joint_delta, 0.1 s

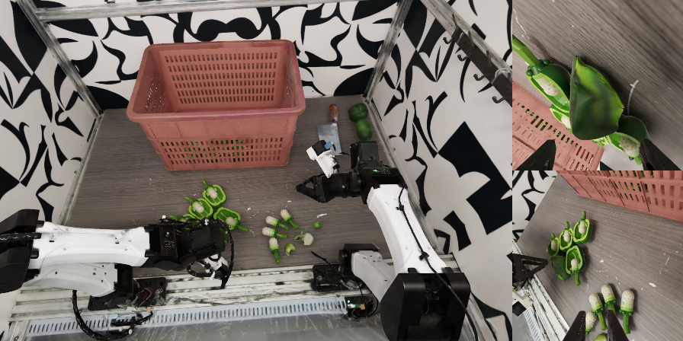R joints -3 51 39 -50 -49 -15, 203 -189 181, 36 73 -58, 53 -67 -52, 19. L joints -78 72 33 -31 -34 71, 132 95 70, 59 -15 -80, -44 77 -46, 74. Camera -186 -45 841, 57 -3 -82, -7 -100 -2

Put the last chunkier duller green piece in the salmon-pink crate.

R500500500500500500499 L486557528487462463500
